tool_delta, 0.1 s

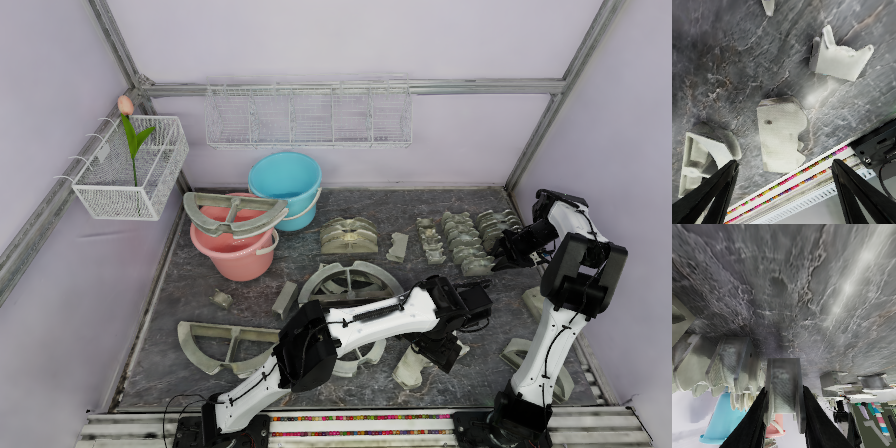R 441 798 519, -48 88 -1, 6 2 -100, 31. L 198 776 271, 5 100 2, 79 -3 -61, 89. Camera 864, 0 77 64, 100 0 0

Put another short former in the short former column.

R501501506497498501469 L487494510504493500501
